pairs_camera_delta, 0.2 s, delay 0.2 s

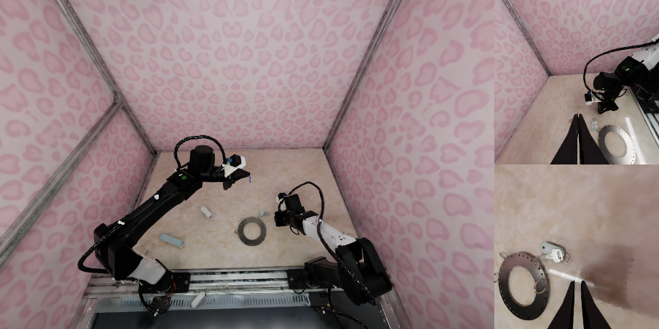R 148 264 888, -34 25 91, 94 1 34, 9. L -3 38 691, 93 3 37, 16 87 -47, 2. Camera 888, -1 -63 -77

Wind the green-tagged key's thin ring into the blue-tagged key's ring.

R: position x=-10 y=-9 z=-5 rotation rx=-1.6 ry=+1.7 rz=+23.5 | L: position x=+0 y=+0 z=+0 grip=-2
